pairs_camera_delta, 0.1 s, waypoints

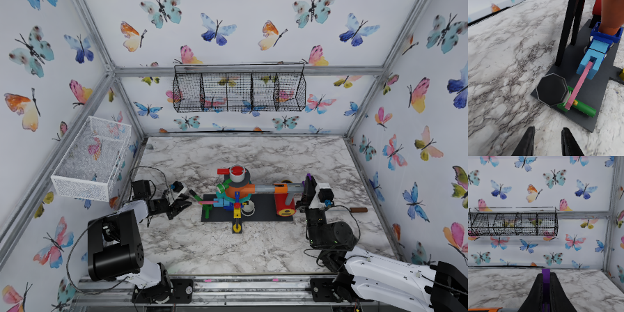R 243 78 696, -2 -91 42, 100 -1 1, 9. L -189 183 882, 75 -3 67, 52 66 -55, 29. Camera 881, 0 -63 -77

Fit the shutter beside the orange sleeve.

R: position x=+0 y=+0 z=+0 rotation rx=+0.6 ry=+0.3 rz=+0.0 grip=-9 | L: position x=+0 y=+0 z=+1 rotation rx=-0.2 ry=-0.1 rz=+0.2 grip=+1
